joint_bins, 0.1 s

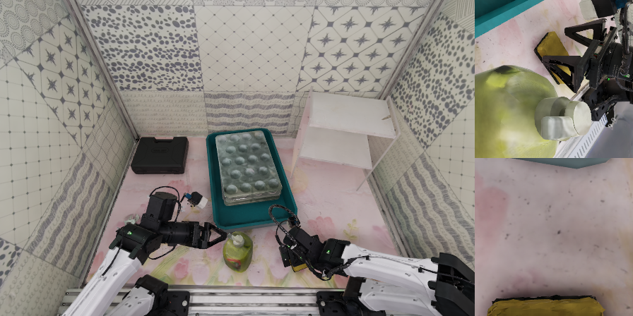R joints 57 64 24 -27 20 34, 168 -153 37, 47 12 -87, 29 -95 3, 93. L joints -21 44 40 -46 45 -23, 145 121 207, 16 -83 -53, -35 -55 76, 93. Camera -119 55 884, 64 0 -77, 0 -100 0

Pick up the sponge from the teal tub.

128 130 126 133 128 127 255 128 128 128 128 128 128 255
